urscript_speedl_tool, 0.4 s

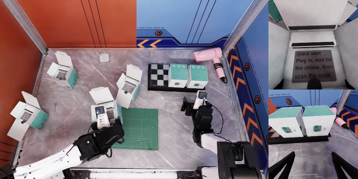R 305 880 366, 9 42 90, 99 3 -11, 94. L -120 815 239, 6 65 75, 97 -21 10, 81. Camera 950, -1 90 44, 100 1 0

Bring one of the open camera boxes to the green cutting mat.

speedl(in_tool([0.000, 0.000, 0.000, 0.00, 0.00, 0.00]), a=5) # right
rq_move(0) # right
speedl(in_tool([-0.046, 0.041, 0.005, 0.00, -0.03, 0.08]), a=5) # left
rq_move(50) # left
